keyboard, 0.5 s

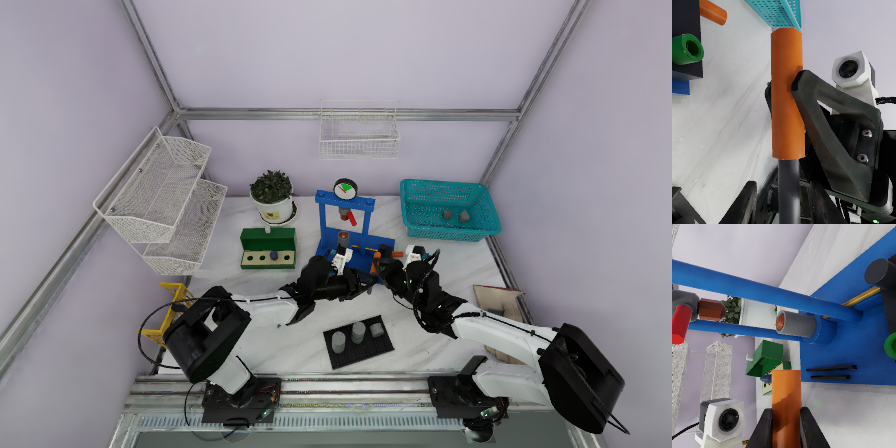R 127 704 425, -52 34 78, 43 89 -10, 18. L 103 712 366, 94 25 24, 28 -95 -13, 33. Camera 869, 0 77 63, 100 0 0

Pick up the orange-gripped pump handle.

R> q1 x18 L> x33
